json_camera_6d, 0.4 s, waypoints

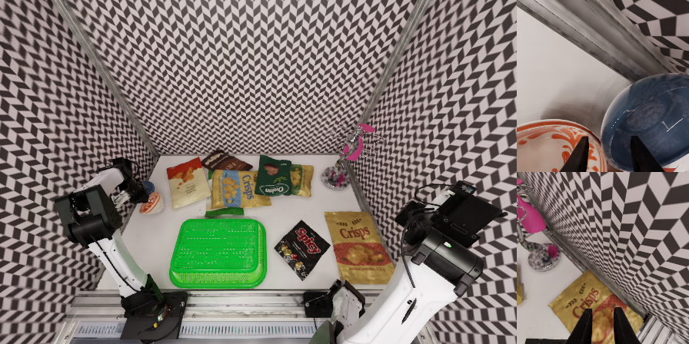R 432 115 479, 59 -7 81, 70 55 -46, 18. L -551 122 868, -12 49 86, -58 -74 33, 38. Camera 793, -1 -64 -77
{"right": {"position": [0.432, 0.115, 0.479], "rotation": [0.410, -0.835, -0.366, 0.699, 0.546, -0.462], "gripper": 0.018}, "left": {"position": [-0.551, 0.122, 0.868], "rotation": [-0.802, 0.463, -0.376, -0.584, -0.739, 0.335], "gripper": 0.038}}

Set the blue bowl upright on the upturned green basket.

{"right": {"position": [0.432, 0.115, 0.479], "rotation": [0.410, -0.836, -0.366, 0.699, 0.545, -0.462], "gripper": 0.019}, "left": {"position": [-0.553, 0.135, 0.881], "rotation": [-0.804, 0.460, -0.376, -0.585, -0.725, 0.364], "gripper": 0.036}}
